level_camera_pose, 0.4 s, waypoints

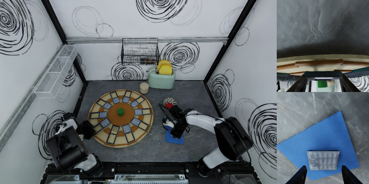R 258 853 343, 0 100 0, 58 0 81, 62. L -306 835 358, 35 87 35, -66 -4 75, 54. Camera 885, 0 77 64, 100 0 0
R565713336500600500558500581062 L424709339535587535434496575054

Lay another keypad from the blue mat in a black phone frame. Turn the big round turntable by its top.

R565715336500600500559500581063 L424710339536587535434497575042
